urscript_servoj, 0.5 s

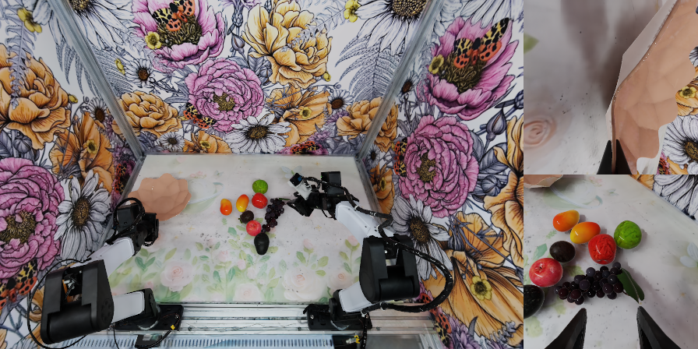R joints 4 87 55 -19 -35 -37, 368 -173 150, 46 63 -62, 81 -58 1, 48. L joints 14 73 26 2 7 -78, 318 362 65, 70 4 -72, 72 -4 70, 3. Camera -133 -39 893, 64 -2 -77, 0 -100 2
servoj([0.0723, 1.5117, 0.9518, -0.3316, -0.6187, -0.6419]) # right
rq_move(126) # right
servoj([0.2525, 1.2779, 0.4526, 0.0276, 0.1272, -1.3557]) # left
rq_move(247) # left

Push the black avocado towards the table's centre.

servoj([0.0586, 1.5136, 0.9657, -0.3783, -0.6540, -0.6577]) # right
rq_move(128) # right
servoj([0.2496, 1.3029, 0.4432, 0.0748, 0.2110, -1.3598]) # left
rq_move(255) # left
